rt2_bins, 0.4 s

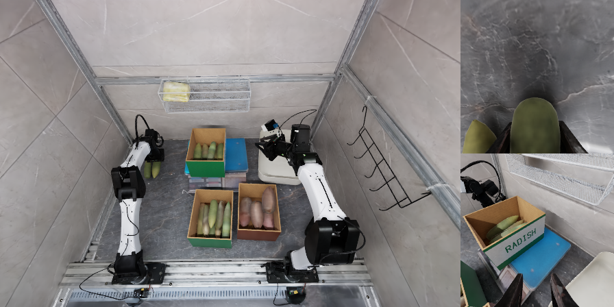R 425 -193 323, 64 67 -37, 72 -69 0, 30. L 576 364 22, 29 14 -95, 15 -98 -10, 46. Camera -109 -72 913, 63 1 -78, -1 -100 -2

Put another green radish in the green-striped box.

0 128 128 128 128 128 128 173 127 128 130 128 127 128 254
